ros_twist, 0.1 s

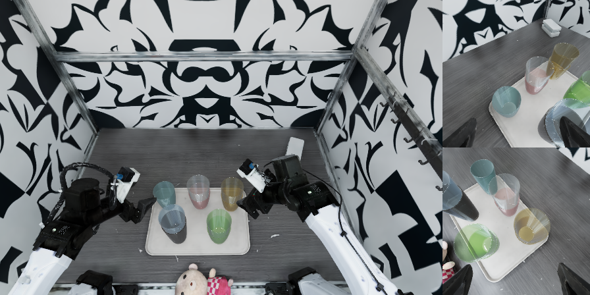R 246 -148 254, 40 56 -72, 81 -59 -1, 89. L 249 179 255, 67 -56 -48, -64 -77 0, 89. Camera -110 -50 919, 63 -2 -78, -1 -100 1

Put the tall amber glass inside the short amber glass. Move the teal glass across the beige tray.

finished: true
